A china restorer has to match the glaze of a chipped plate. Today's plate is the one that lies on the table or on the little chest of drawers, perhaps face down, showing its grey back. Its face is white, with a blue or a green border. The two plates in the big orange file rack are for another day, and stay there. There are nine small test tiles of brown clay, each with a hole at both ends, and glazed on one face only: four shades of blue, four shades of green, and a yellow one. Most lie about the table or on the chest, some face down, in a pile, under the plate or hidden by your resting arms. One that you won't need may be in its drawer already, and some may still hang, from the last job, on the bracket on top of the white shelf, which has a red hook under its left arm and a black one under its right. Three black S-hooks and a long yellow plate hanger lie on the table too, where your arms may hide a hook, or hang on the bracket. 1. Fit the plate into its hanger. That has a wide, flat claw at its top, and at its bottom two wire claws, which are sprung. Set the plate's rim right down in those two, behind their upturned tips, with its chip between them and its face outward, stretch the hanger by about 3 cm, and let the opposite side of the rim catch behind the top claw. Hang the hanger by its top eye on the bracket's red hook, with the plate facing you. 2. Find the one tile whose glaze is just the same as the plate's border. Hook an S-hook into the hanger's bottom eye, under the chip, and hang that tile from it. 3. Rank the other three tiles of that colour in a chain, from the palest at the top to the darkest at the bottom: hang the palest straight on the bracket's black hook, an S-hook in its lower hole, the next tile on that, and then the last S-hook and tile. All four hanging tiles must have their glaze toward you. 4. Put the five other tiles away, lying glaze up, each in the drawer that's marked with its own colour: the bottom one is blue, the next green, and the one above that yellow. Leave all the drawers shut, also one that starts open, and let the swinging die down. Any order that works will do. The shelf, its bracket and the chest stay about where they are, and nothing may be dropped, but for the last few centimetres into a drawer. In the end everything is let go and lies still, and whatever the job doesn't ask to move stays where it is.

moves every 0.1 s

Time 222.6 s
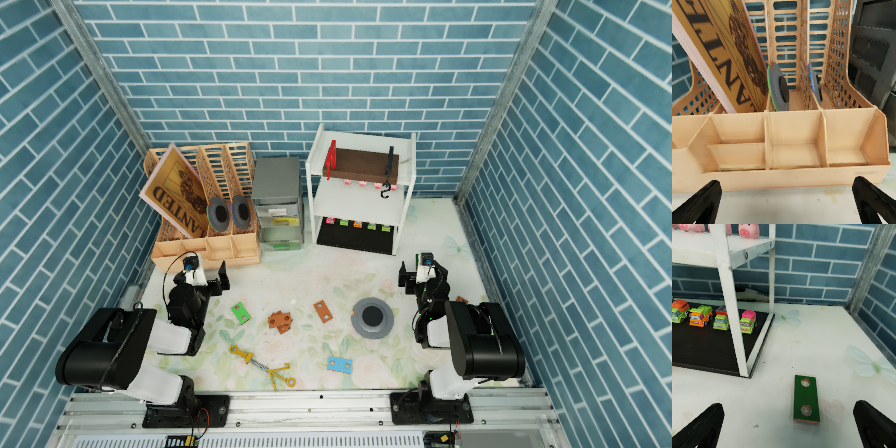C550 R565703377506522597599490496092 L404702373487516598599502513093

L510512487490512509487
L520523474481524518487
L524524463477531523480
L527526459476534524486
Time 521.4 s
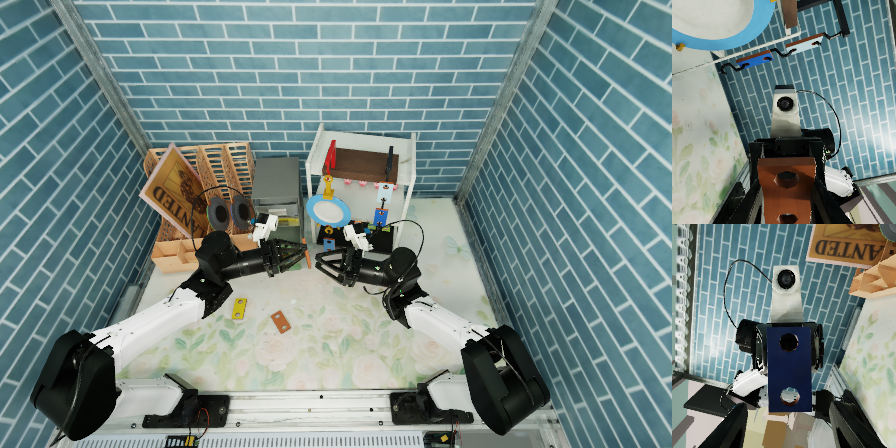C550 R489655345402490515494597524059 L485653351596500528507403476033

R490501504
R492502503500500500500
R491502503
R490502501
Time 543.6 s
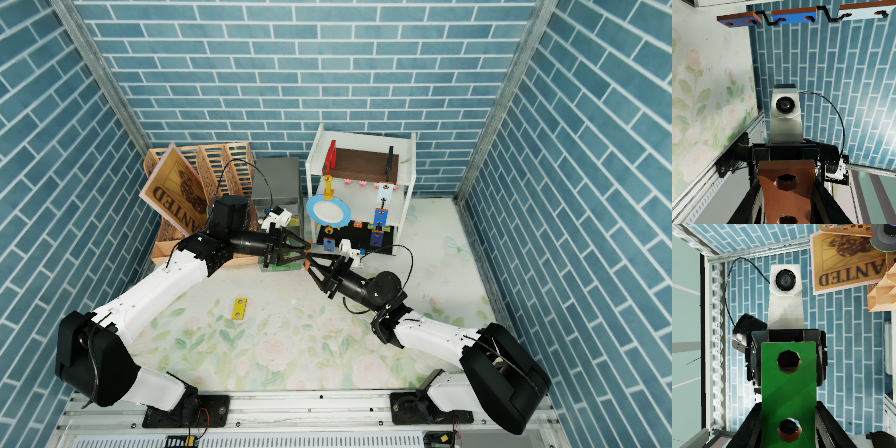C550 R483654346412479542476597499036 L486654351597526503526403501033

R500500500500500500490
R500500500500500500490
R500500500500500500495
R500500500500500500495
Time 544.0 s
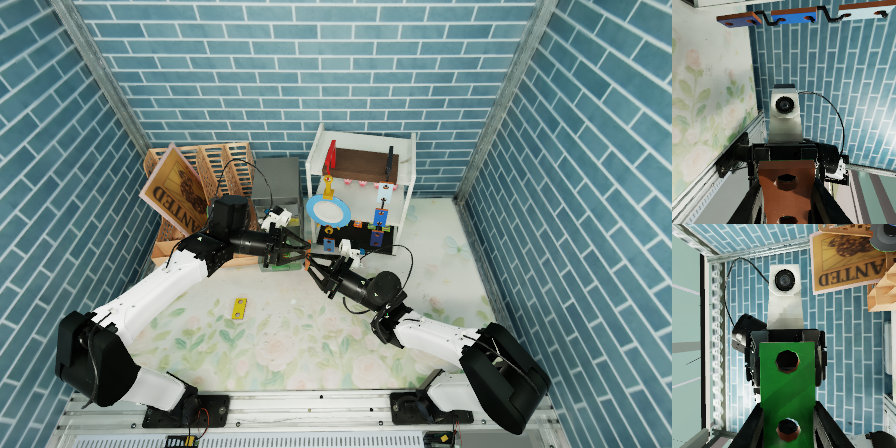C550 R483654346412479542476597499034 L486654351597526503526403501033

R500500500500500500495
R500500500500500500505
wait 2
L500501500500500500518
L500501500500500500518
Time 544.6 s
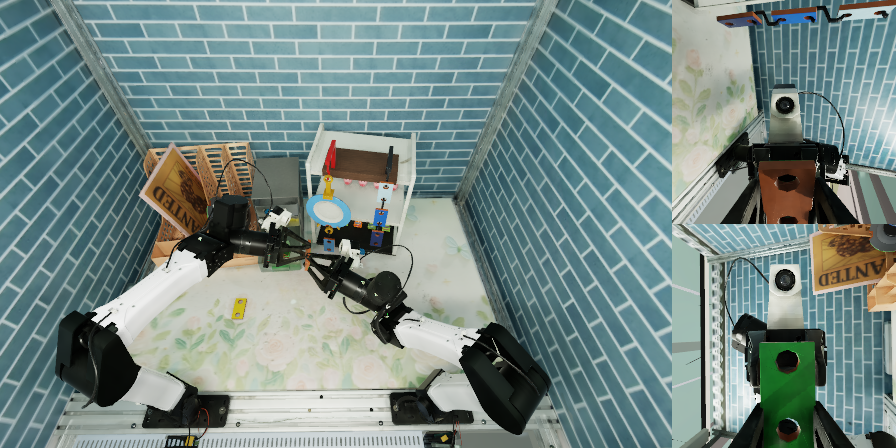C550 R483654346412479542476597499034 L486654351597526503526403501045

L500500500500500500512
hold
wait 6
R494514500504497487500 L482498497500501501500
R488527500509493475500 L465497494501502502500
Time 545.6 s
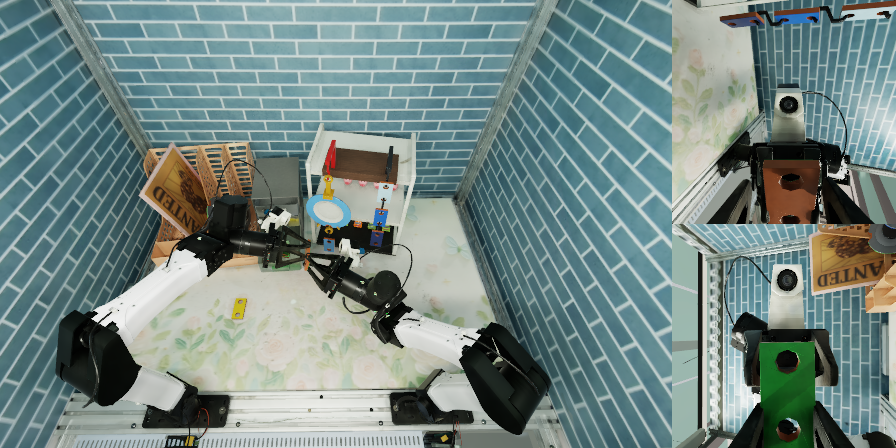C550 R482654346412479542477597500034 L485655351596526503526403502051

R478534505513490465500 L453495496511501506500
R473539509515488460500 L451489494523500510500
R473544516515487457500 L458488490532501514500
R478552520514487454500 L461492490537500517500
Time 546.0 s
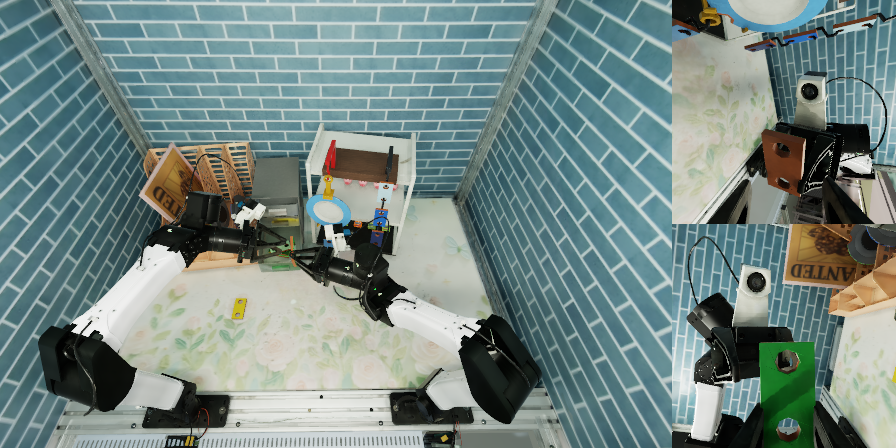C550 R473658351405505532512597521034 L469654353593534512536408484051

R485556523514488453500 L463497494539499519500
R490556523514487453500 L463500498540498520500
R493556521514487454500 L463502500540497521500
R496556521513487454500 L462505500539496521500
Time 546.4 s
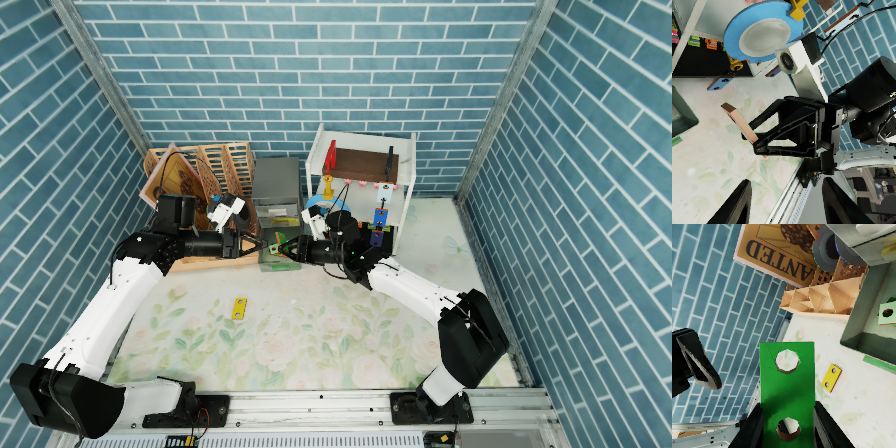C550 R466667362411537526545579542034 L458652353586542531552429452051

R500555522513488453500 L462507500539496521500
R502553523514488453500 L462505502539496521500
R504552522514488452500 L464501504541496521500
R506551520513488452500 L464499505542496521500
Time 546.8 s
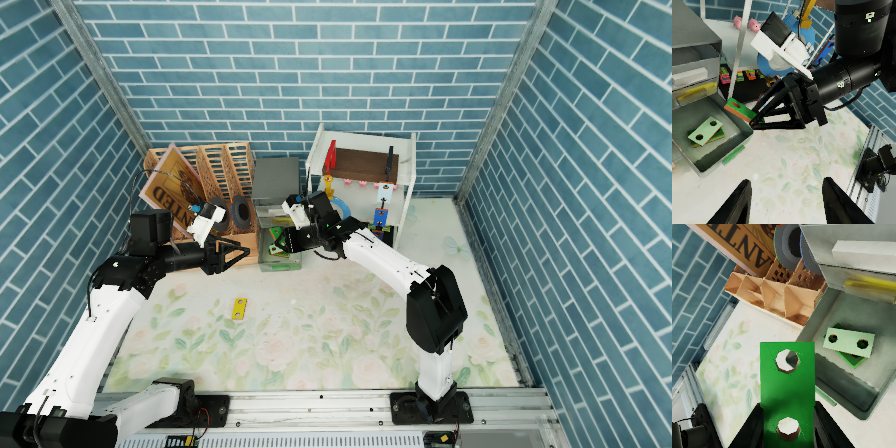C550 R462676375429564529566546560034 L446654352575542550565462435051

R507550521513489452500 L464500504539496519500
R509549522513490452500 L464501503536495518500
R506547524512491456500 L476500504525497513500
R503545526512492460500 L488498504516499509500
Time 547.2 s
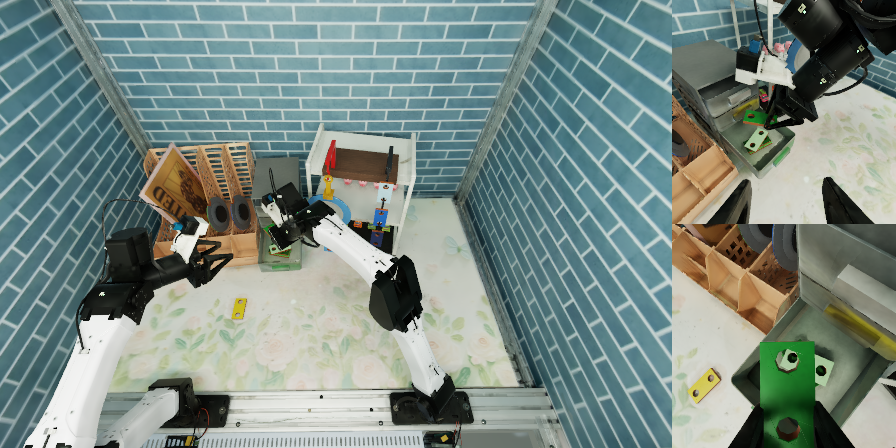C550 R458684384451579536570511571034 L436656352567537565572491431051

R505548520506495472500 L497496504509500505500
R508550514501498483500 L498499503505499503500
R513548503497500489500 L498501502503499501500
R510542499496501493500 L498502501
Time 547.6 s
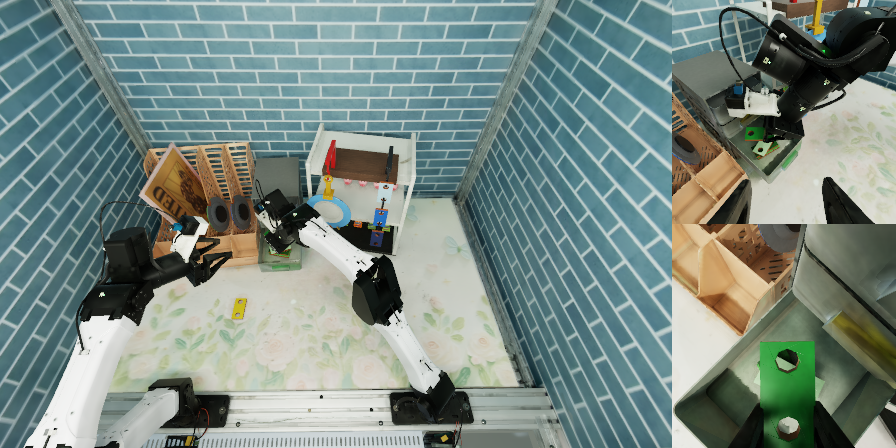C550 R457697390465585540565492575034 L436655353566535567572498431051

R508535498496501496500 L499501500
R506525498497501497500
R505516498
R505509499
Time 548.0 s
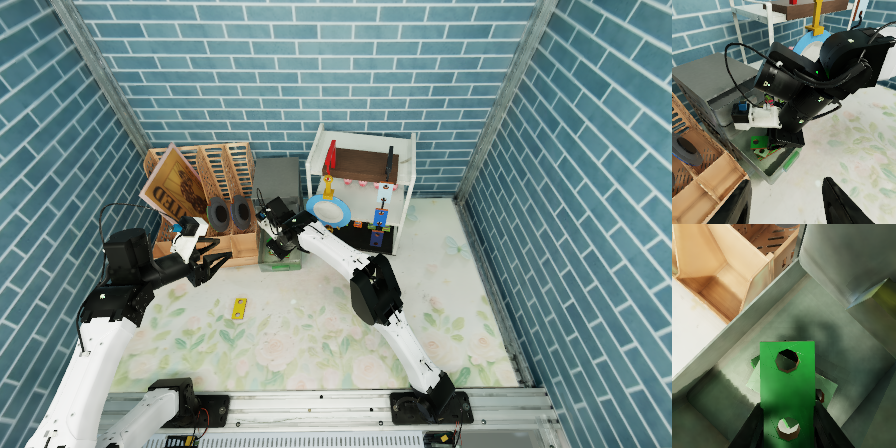C550 R457703390467586539565491576034 L436654353565534568572500431051

R506508498
R507508497497502498500
R507509497497502498500
R507509496497502498500
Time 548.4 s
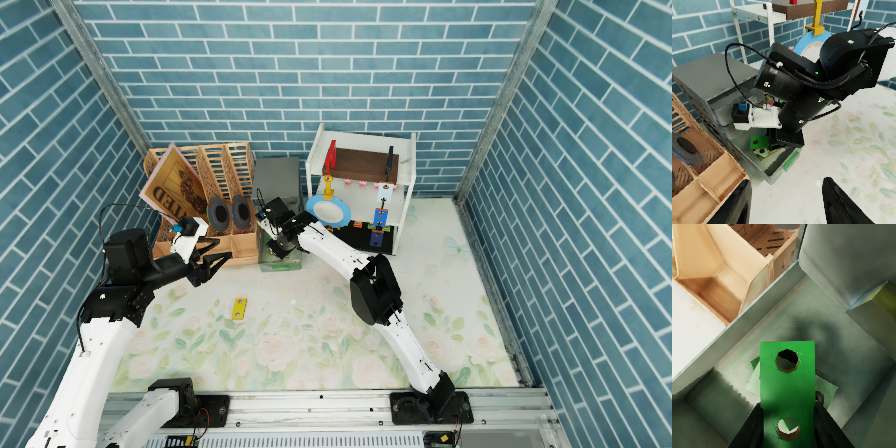C550 R457704390467586539565491576034 L436654353565534568572500431051

R507507497497502499514
R505503498498501499511
R503497500499501501507
R502496500
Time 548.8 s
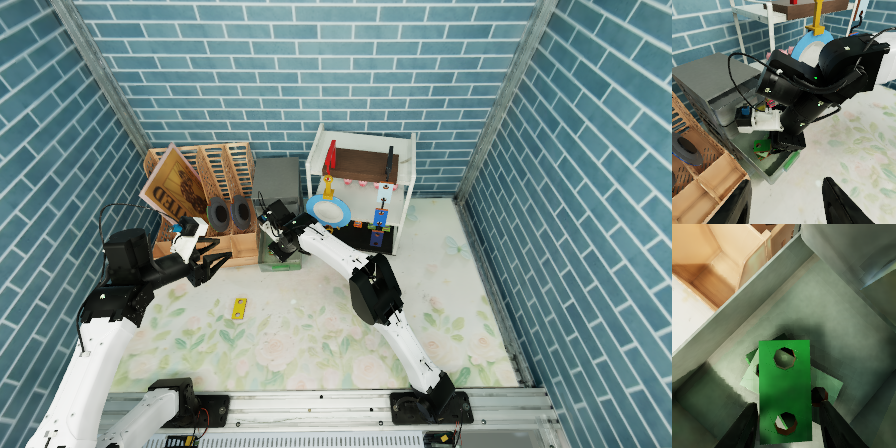C550 R458706389469587537565491576045 L436654353565534568572500431051

R501496500
R500496499
R500496499
R500496499
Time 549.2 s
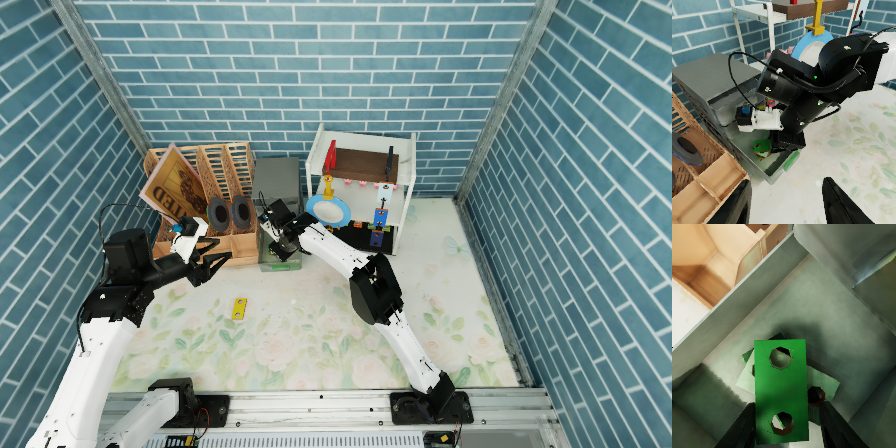C550 R459706390469587537566491575045 L436654353565534568572500431051

R500496499
R500496499
R500496499
R500497499
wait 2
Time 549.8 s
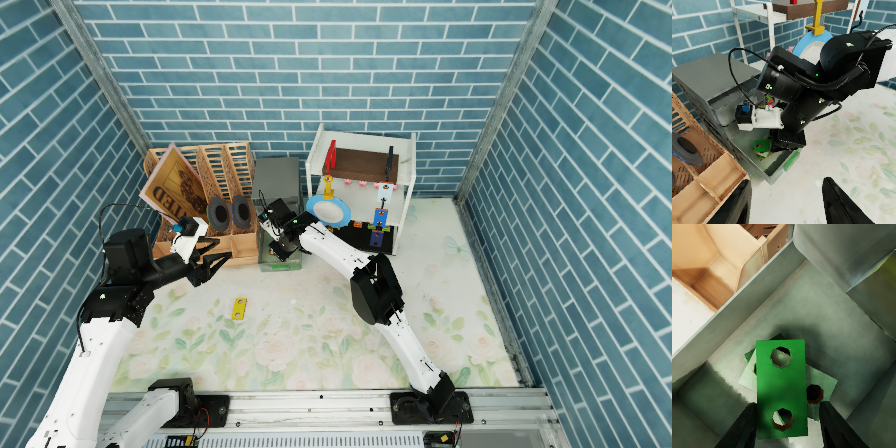C550 R459705389468587537566492575045 L436654353565534568572500431051

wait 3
R503484498501501500500 L501509512504487499510
R506468497501502500500 L501517523508473497510
R524466485501507502500 L511530527511464494520
R540468474502512503500 L512528531515457491515
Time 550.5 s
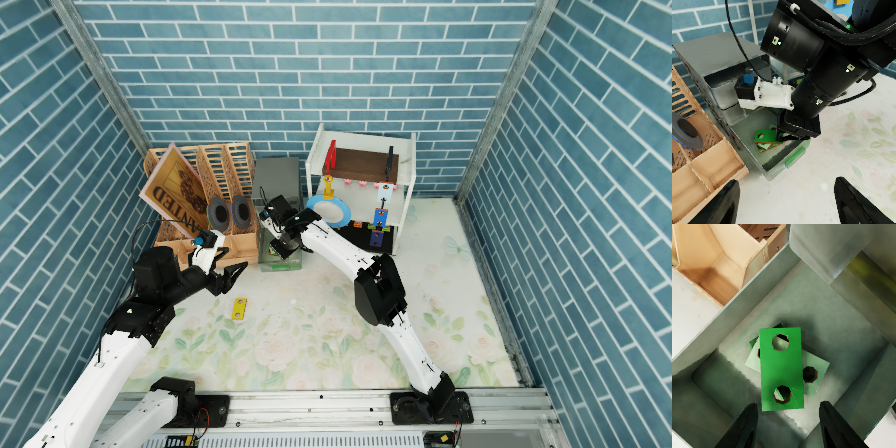C550 R460701388469588537567493574045 L440666355556535575580500441067

R557483461500515502500 L513528533517454489509
R558490464501517503500 L511526533518451487500
R557499468501517503500 L511529532517451487500
R558505469500517502500 L512533529516452487500
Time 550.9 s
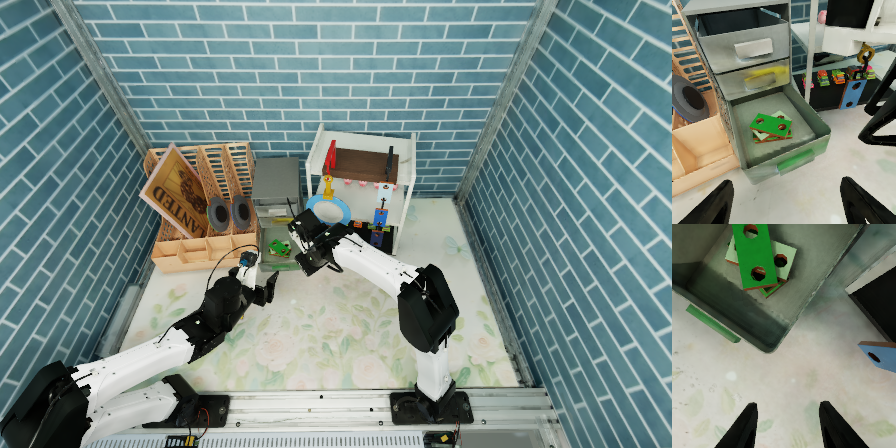C550 R485696369475589537577496563045 L453693361523533591596505474076

R559505470500517501500 L512528526516458487500
R561503471500517501500 L514521523517465487500
R563502472500517501500 L510509526516477488500
R565504472499516500500 L509503528513486489500
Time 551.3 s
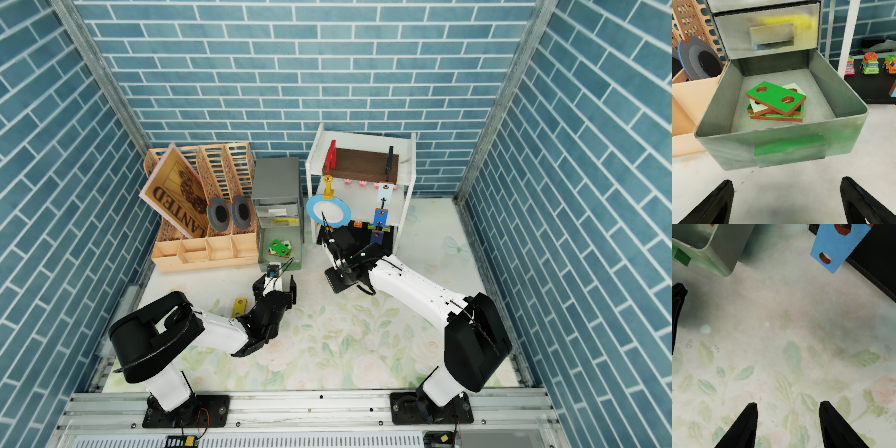C550 R506696357480590539587498549045 L458710368497528596600507501076

R565505473499515499500 L504495526510493491500
R564507473497513498500 L503490525507496494500
R559509475496512497500 L502488535505498495500
R553510477496510497500 L504490544504500497500
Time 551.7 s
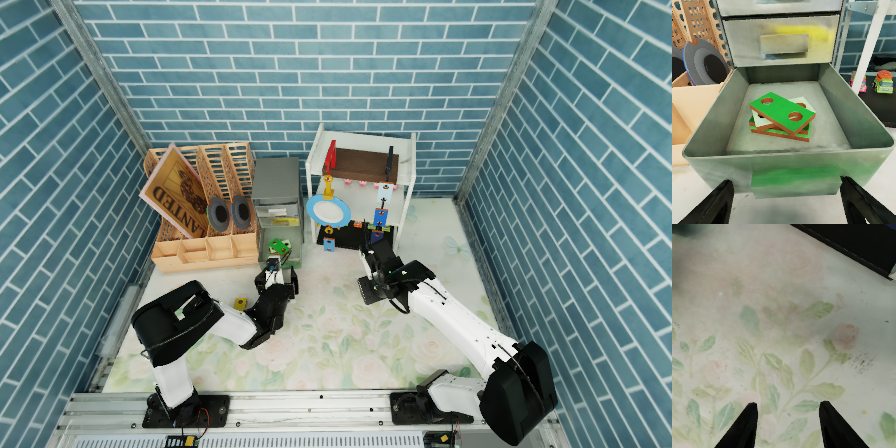C550 R525694350484589543593499536045 L457710374493523597600502507076

R544510481496508497500 L504495552502502499500
R538510484496506498500 L504496554502503500500
R523509490496502498500 L504496553502503500500
R510510493496499497500 L505497553501503501500
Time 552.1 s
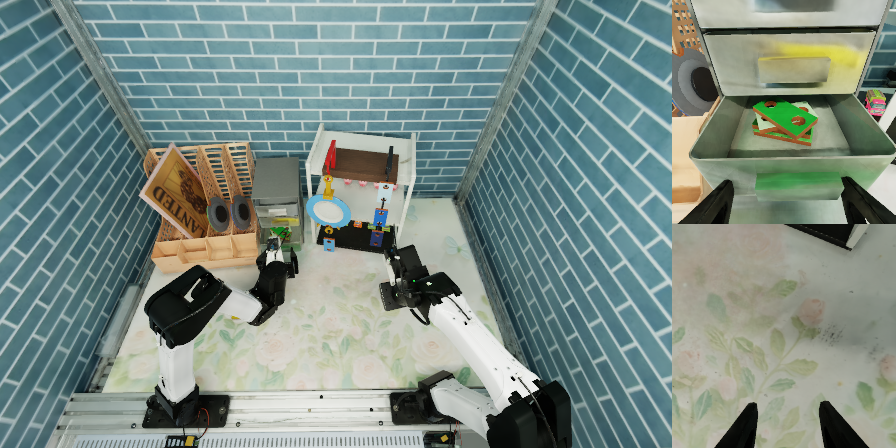C550 R539694345489589544597500524045 L455709391492522597600499508076

R501510496496497497500 L505498547
R499510497496497497500 L505498541500502501500
R500509498496498497500 L505499529
R499509498497498498500 L505501522500502501500
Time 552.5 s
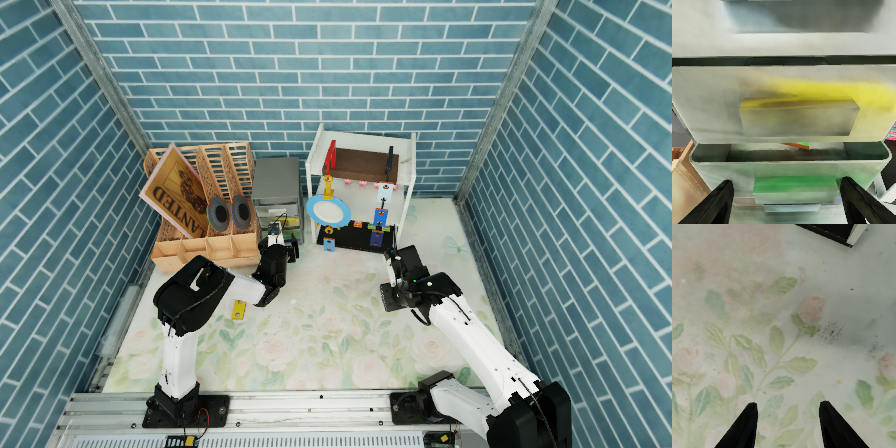C550 R539695344489590543597500525045 L454708405492521597600499509076

R500508499497498498500 L505502513
R500506499498499498500 L504502509
R500503501 L505502506
L505502505
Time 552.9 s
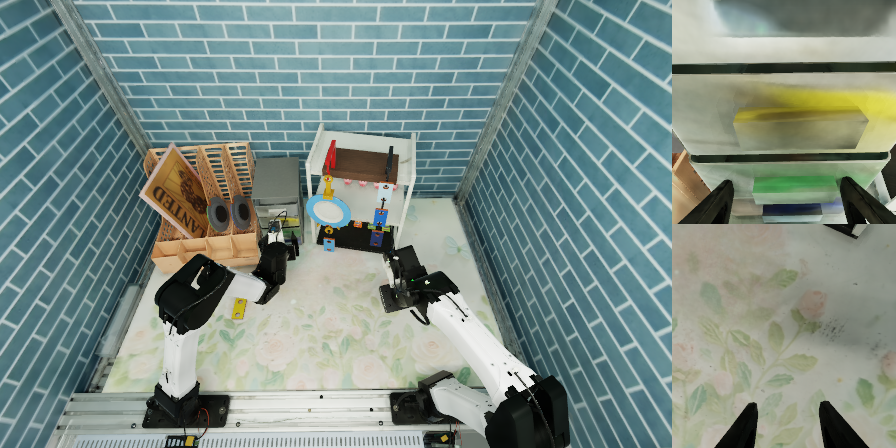C550 R539697344490591541596499526045 L454708406492521597600499508076

L505502505
L504502505
L504501504
L502501502
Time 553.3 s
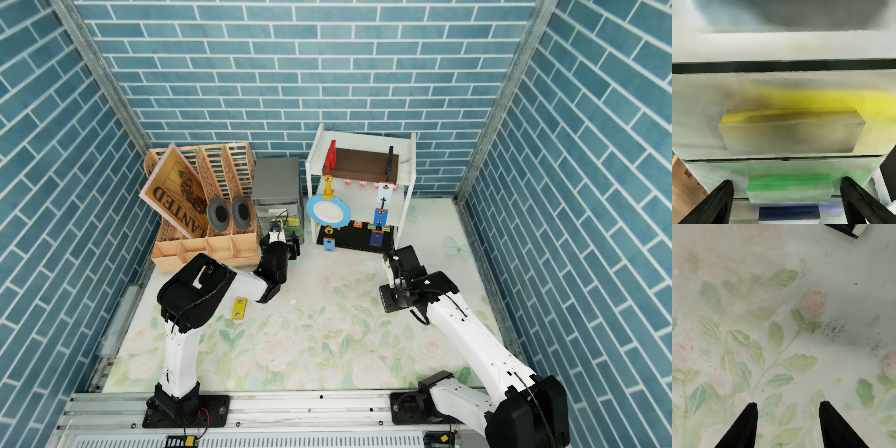C550 R539697344490591541596499526045 L455708407492521597600499508076

hold
hold
hold
L502498486
L503495471500499500500
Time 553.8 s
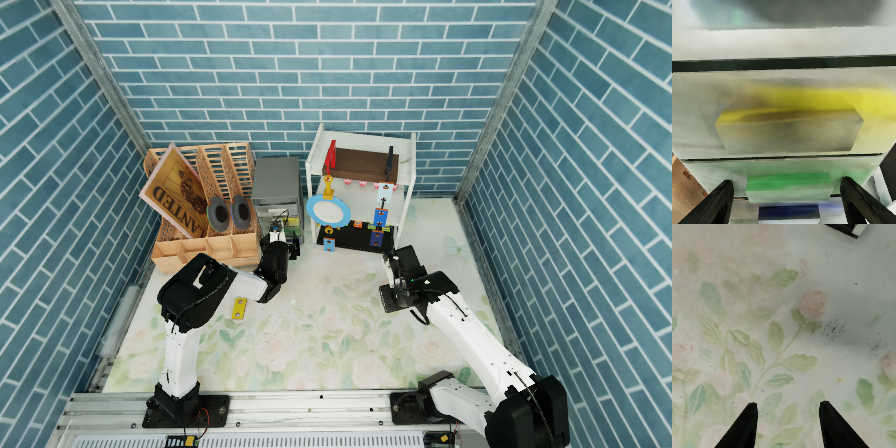C550 R539697344490591540596499526045 L455709406493522597600501507076

L502496471
L503477469501499499500
L501459472502498498500
L497450476503497497500
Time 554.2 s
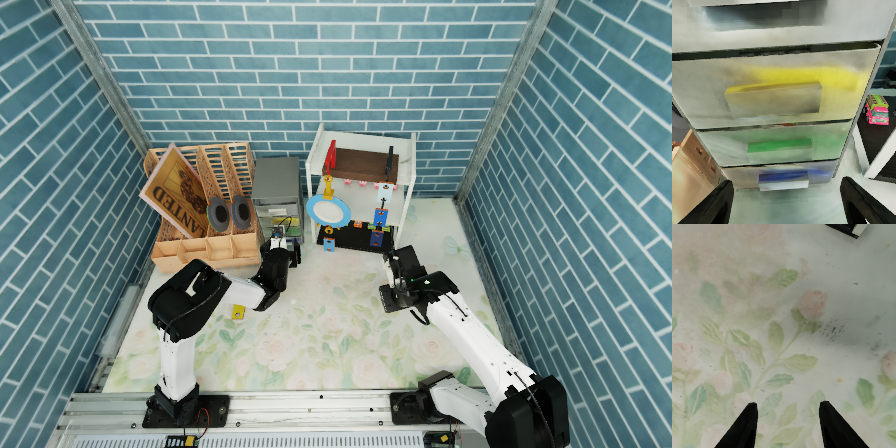C550 R539697344490591540596499526045 L457708400495524597600503505076

L497450482504498497500
L495471487501497498500
L495491490
L496499491498497500500
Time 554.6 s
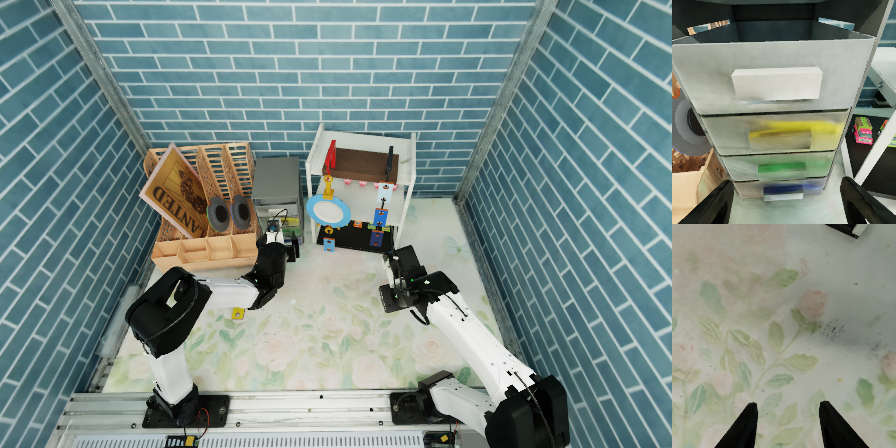C550 R539697344490591540596499526045 L457695397495521598600500505076

L497497492
L498495493
L498493493
L498493494
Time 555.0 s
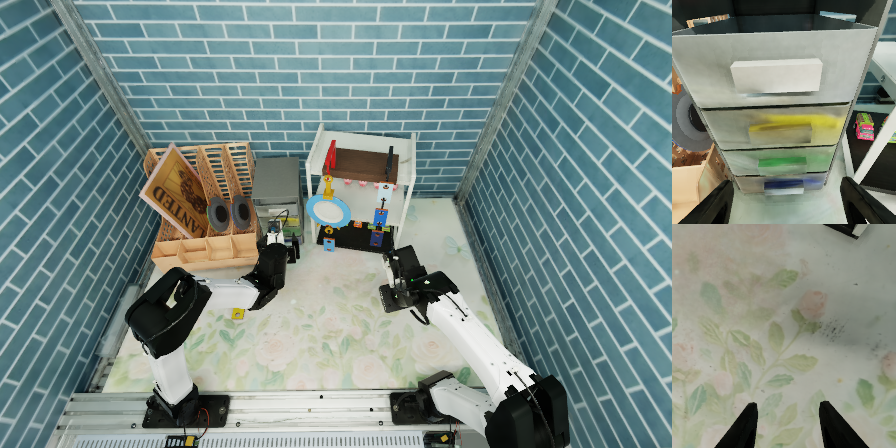C550 R539697344490591541596499526045 L457696396494522597600500506076

L497494495
L497498497
L498502498
L500503499
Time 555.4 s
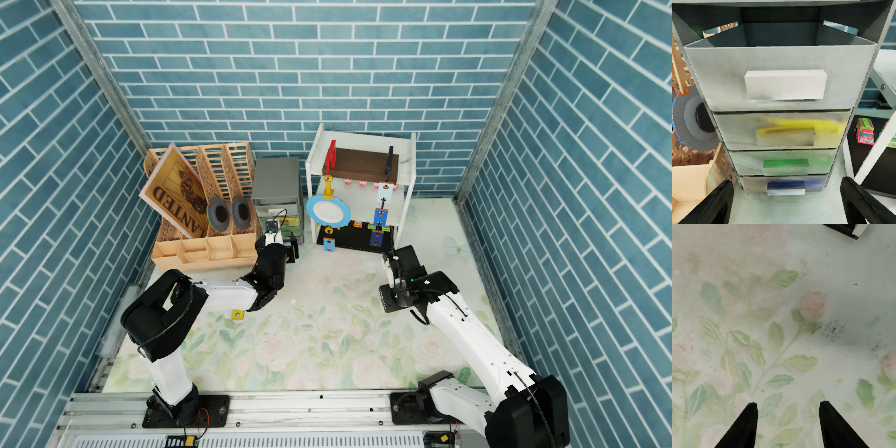C550 R539697344490591541596499526045 L456694395493521598600499508076

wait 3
L499501510
L499501518
L499502524500501501500
L500502521
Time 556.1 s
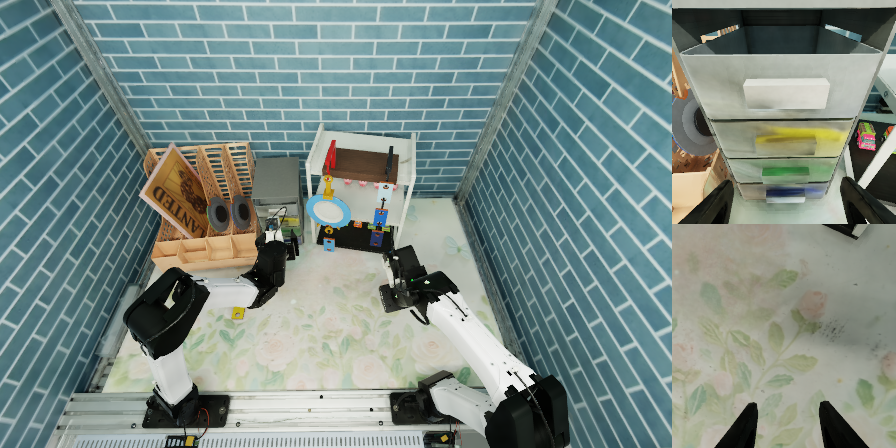C550 R539697344490591541596499526045 L456694398492520598600498509076

L500505519
L501504517
L501504519
L500504517
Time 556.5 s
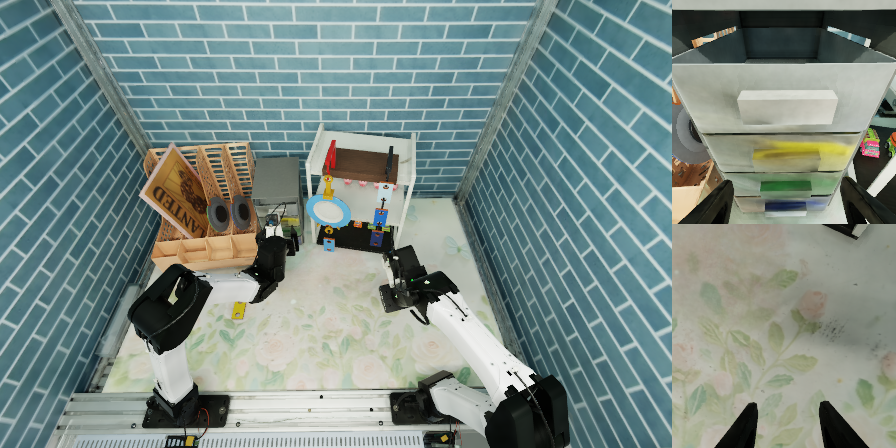C550 R539697344490591541596499526045 L456693402492520598600498508076

L500505516
L500505516
L500505517
L499505516499500502500
